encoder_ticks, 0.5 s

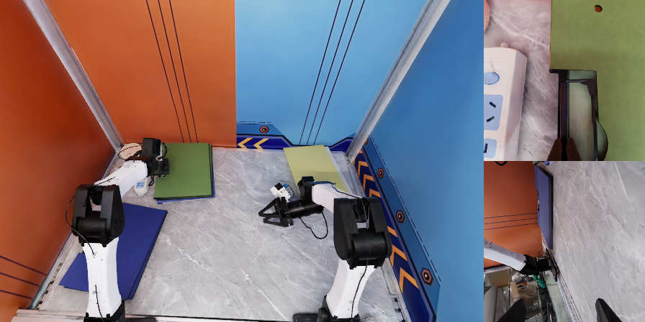R joints 2 112 67 -54 -70 -8, 311 -137 105, -7 94 -35, 2 -35 -94, 55. L joints -3 132 103 -25 -10 -5, 578 298 57, 59 14 -80, 12 -99 -8, 6. Camera -56 -40 835, 65 -2 -76, -2 -100 1
2069,3322,2814,1434,1252,1960,55,2011,3549,3215,1759,1937,1988,6

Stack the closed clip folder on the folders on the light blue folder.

2069,3322,2814,1434,1252,1960,56,2007,3553,3197,1783,1960,1997,0
